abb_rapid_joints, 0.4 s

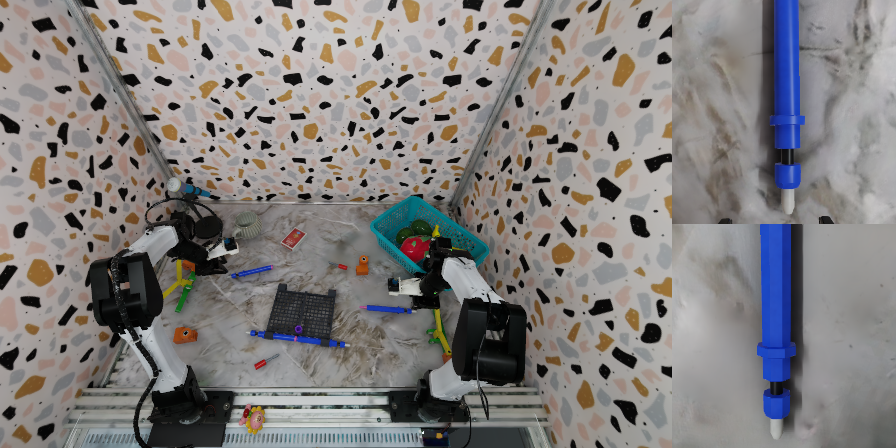R joints -8 90 59 -58 -13 -93, 265 -302 77, 4 23 -97, 100 -9 2, 37. L joints 12 114 84 -57 28 84, 388 306 74, 14 -46 -88, -96 -29 -1, 37. Camera -114 -55 889, 64 -1 -76, 0 -100 1
T_ROB_R: MoveAbsJ [-8.0,90.1,58.9,-58.4,-13.3,-92.8], vmax, fine, tool0;
T_ROB_R: g_MoveTo 36.8;
T_ROB_L: MoveAbsJ [12.0,114.2,83.7,-56.9,27.9,84.4], vmax, fine, tool0;
T_ROB_L: g_MoveTo 37.2;

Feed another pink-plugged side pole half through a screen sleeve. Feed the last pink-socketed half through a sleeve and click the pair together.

T_ROB_R: MoveAbsJ [-6.7,93.4,52.5,-49.3,-13.1,-91.2], vmax, fine, tool0;
T_ROB_R: g_MoveTo 37.7;
T_ROB_L: MoveAbsJ [9.7,116.8,77.5,-47.2,27.7,82.1], vmax, fine, tool0;
T_ROB_L: g_MoveTo 37.9;
